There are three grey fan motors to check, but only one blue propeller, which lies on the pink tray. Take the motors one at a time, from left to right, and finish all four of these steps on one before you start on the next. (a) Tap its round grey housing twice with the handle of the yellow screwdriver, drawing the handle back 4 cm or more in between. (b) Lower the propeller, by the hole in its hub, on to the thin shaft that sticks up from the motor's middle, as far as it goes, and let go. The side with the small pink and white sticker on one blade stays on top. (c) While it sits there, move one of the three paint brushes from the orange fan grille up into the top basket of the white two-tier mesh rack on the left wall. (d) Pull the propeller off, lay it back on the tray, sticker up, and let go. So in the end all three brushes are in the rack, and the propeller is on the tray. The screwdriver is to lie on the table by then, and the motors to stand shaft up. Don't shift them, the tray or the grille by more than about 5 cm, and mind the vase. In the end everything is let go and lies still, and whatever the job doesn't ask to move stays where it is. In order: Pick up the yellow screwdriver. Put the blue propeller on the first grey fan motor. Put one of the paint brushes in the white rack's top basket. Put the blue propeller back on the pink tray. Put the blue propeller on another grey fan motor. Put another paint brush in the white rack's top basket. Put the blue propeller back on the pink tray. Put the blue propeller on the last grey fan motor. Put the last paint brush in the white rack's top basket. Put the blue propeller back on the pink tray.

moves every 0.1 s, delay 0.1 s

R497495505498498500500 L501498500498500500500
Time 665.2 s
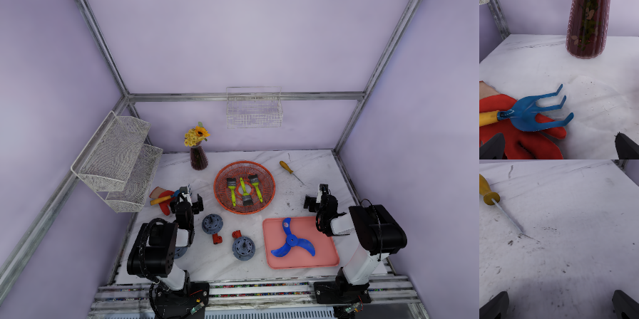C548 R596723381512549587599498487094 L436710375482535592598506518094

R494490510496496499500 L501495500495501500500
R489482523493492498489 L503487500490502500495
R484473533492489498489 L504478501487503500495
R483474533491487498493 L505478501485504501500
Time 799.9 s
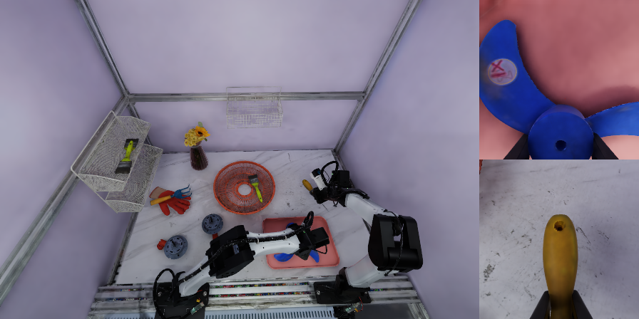C548 R588709380473578557591501542020 L558722320518594528584500446051

hold
hold
hold
L500500501500500500514
L500500500500500500514
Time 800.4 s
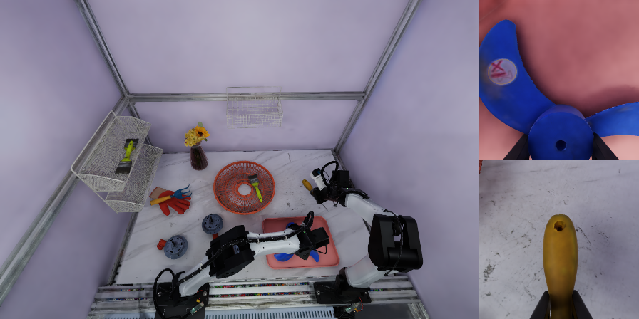C548 R588709380473578557591501542020 L558722320518594528584500446051

L500500500500500500513
hold
L500497500
L500497500
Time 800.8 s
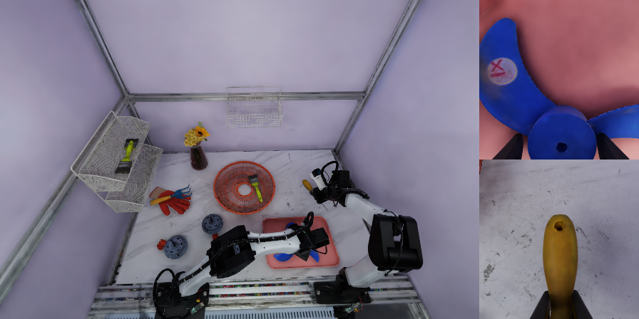C548 R588709380473578557591501542020 L558723320517595528584501446063

L501493500
L501490500
R493498494 L498475501
R485497488499498500490 L495461502
R487497487 L495463502
R479493480499498499490 L483464504
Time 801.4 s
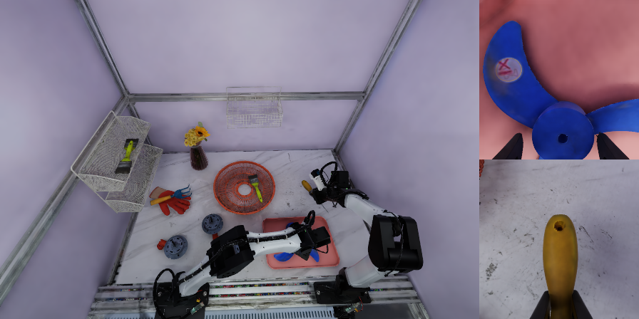C548 R585709378472578556590501544020 L558719320515595528584502446063

R476491475499498499490 L470465508501499497500
R469491468498497499490 L459468511501499497500
R468492466498497499490 L456471514501499497500
R470494466497498499490 L458475515501500496500
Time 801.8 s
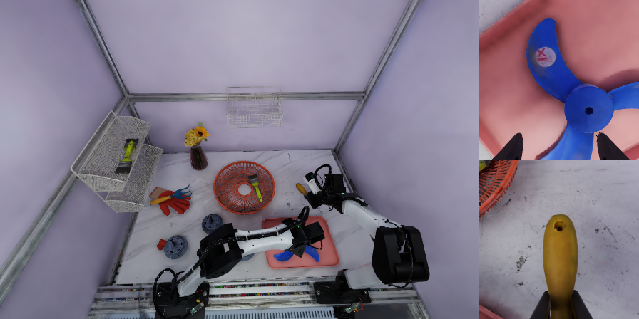C548 R576705371469578555587500549020 L546712322514595528586503448063

R471495466496499499490 L461478514501501496500
R472496466496499499490 L462479513501501496500
R472495466496499498490 L463478512501502495500
R473496466496499498490 L463479511501502495500
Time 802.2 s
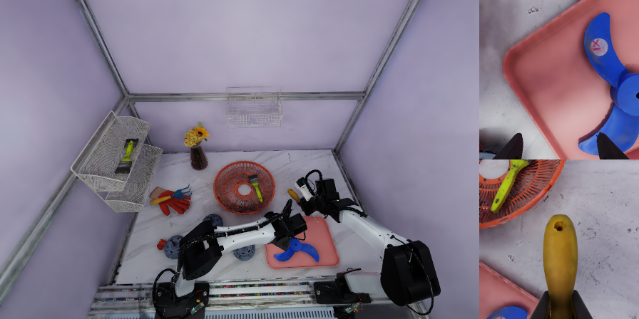C548 R566703362467578552584499554020 L534708326512595529587504450063

R474496466496499498490 L462479510501502495500
R475497466496500498490 L463480510500503495500
R476498466496500498490 L462482509500503495500
R476498467496501498490 L462483509500503496500
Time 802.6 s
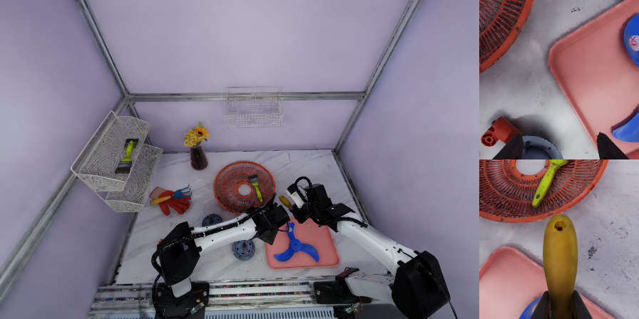C548 R553699351464580548580500560020 L519703331513594531588503453063

R476497468496501498490 L462484508500503496500
R476496469497501498490 L462484507500504496500
R476493471498501498490 L460486506499504497500
R475489473499501499490 L459486505499504497500
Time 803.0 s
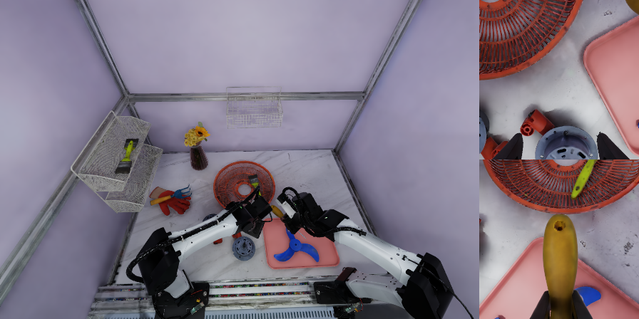C548 R544700340462582543576501565020 L507699334514593533589502454063

R474485476500501499490 L459487505499504498500
R473483477501502500490 L459488504499504498500
R474484479501502500490 L461489503499505498500
R484490487501503499490 L474492499499506498500
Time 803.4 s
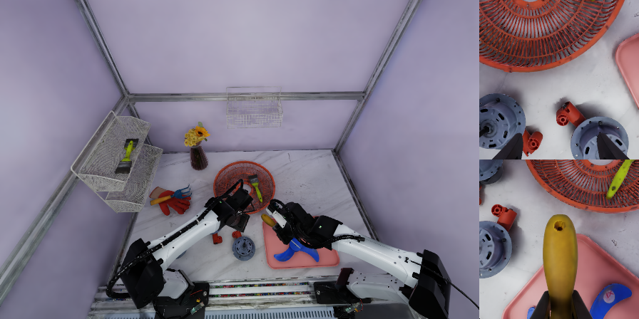C548 R534697330460583540572501569020 L493695338514593533590502456063

R488493490500504498490 L479493498499506498500
R490494492500504498490 L482495497499506498500
R488493491501503499490 L481495498499505497500
R488492492 L482494498499504497500
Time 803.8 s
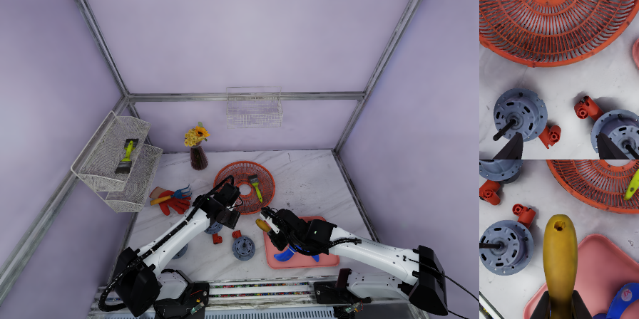C548 R527695323460583538571502571020 L484693341513593533590503456063

R491493494501502499490 L490495496500505497500
R492493497502503499490 L496496495500505497500
R494493498502502499490 L499497495500505497500
R495494498 L498497495500504496500
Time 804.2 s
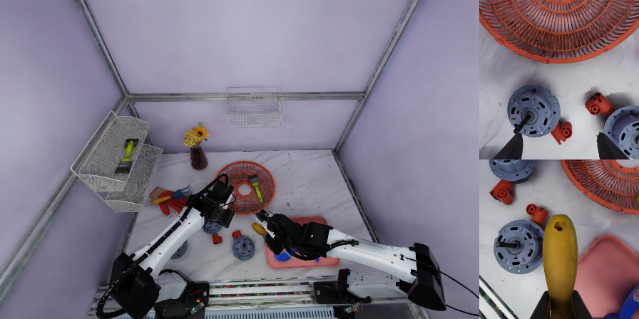C548 R524694320460584537570502571020 L480692341513594533589503455063

R495494499 L498497496500503496500
R494494499 L498496496500503496500
R495494500 L500497495500503496500
R498494502 L501497495500503497500
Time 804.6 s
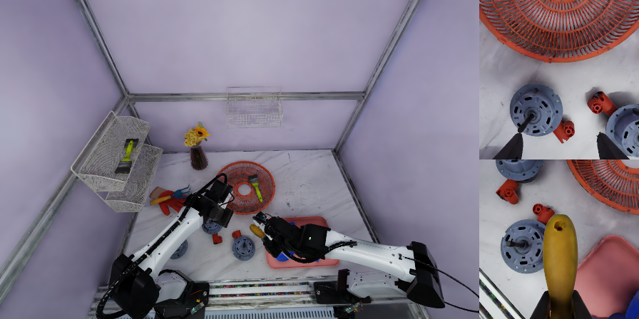C548 R522694318460584537570502572020 L479692341513594532589503455063

R500494504502502500490 L502497495501503496500
R501495504 L502497495501503496500
R500495504 L502497496501503496500
R500495504 L502497497501502497500
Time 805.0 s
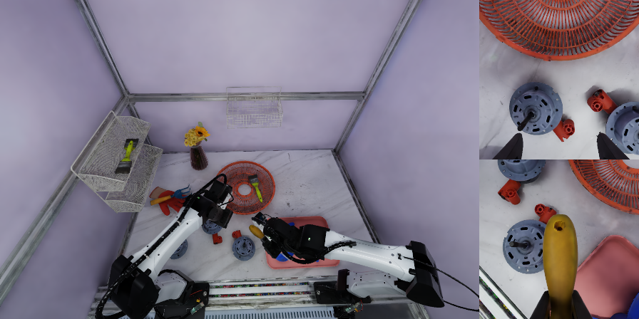C548 R522694318460584537570502572020 L479692340515593532589502454063

R500495504 L502498499
R500496503
R501499502
hold
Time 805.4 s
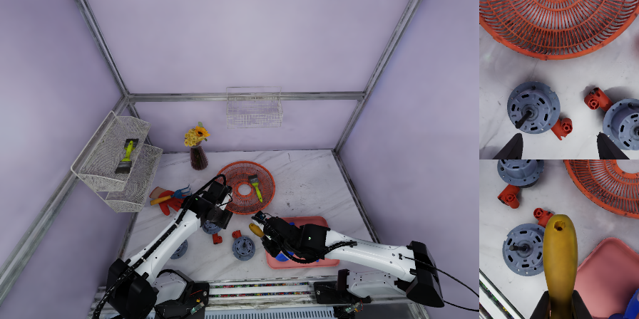C548 R522692319460583539571501571020 L479691339517593532588500453063

L501499502
hold
hold
hold
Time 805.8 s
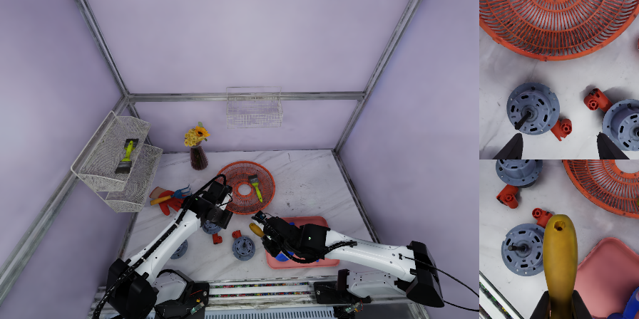C548 R522693319461583539571500571020 L480691340517593532588500452063

hold
R499501502500497500490
R498501504500493501490
R495502507501485503490
R492502511501478505490
R489504511503472506490
R488505509504468507490
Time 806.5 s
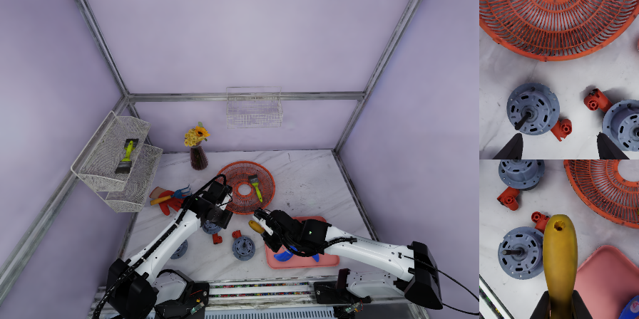C548 R522692325455582535563501578020 L480691340517593532588500452063

R483511500505468507490
R480517494505470508490
R480520487503477506490
R482518484502484505490
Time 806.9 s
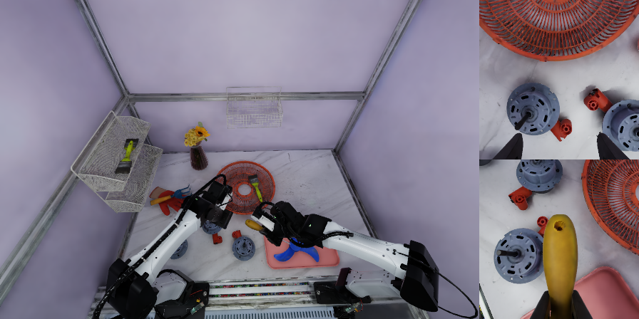C548 R520696327446579528546500589020 L480691340517593532588500452063

R483523482502490505490
R484531479502493505490
R489540482500495504490
R492541489500498503490
